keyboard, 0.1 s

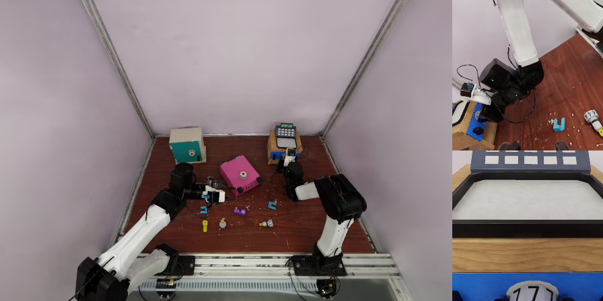R 305 767 591, 11 18 98, 99 0 -11, 35. L 9 594 300, 98 18 4, -7 57 -82, 30. Camera 873, -1 77 64, 100 2 0

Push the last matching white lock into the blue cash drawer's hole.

R> d1 z32
